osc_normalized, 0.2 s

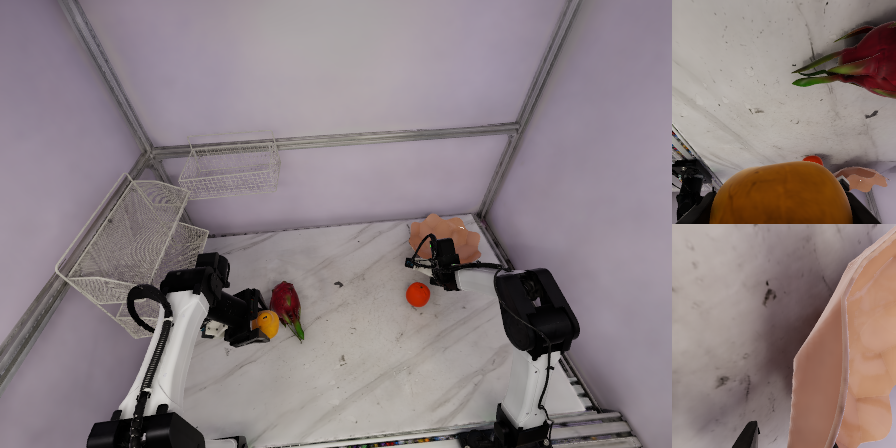R 482 -305 44, 63 -27 -73, 68 -26 69, 30. L 257 232 203, 9 -47 -88, 100 7 7, 66. Camera -79 64 869, 70 -3 -72, -8 -100 -3

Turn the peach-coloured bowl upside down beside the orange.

[0.002, -0.003, 0.001, 0.004, -0.003, -0.004, 1.00, 0.000, 0.000, 0.000, 0.000, 0.000, 0.000, 0.01]
